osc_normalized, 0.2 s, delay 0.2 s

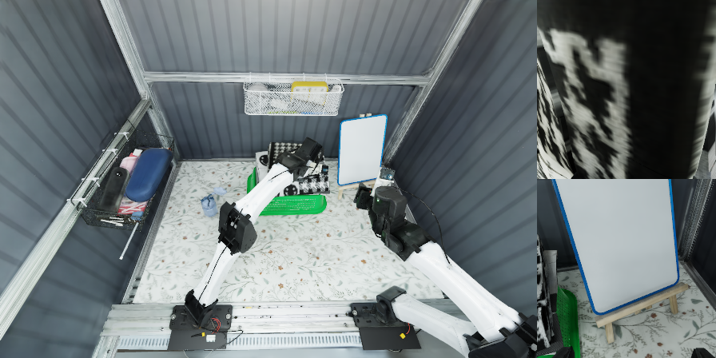R 324 -269 290, 93 -24 -28, -25 -97 1, 65. L 481 -28 228, 72 -4 -69, -69 7 -72, 45. Camera -131 90 864, 65 -1 -76, -1 -100 1

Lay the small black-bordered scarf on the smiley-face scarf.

[0.000, 0.000, 0.000, 0.000, 0.000, 0.000, -0.41, 0.004, -0.007, -0.002, 0.010, 0.015, -0.025, -0.87]
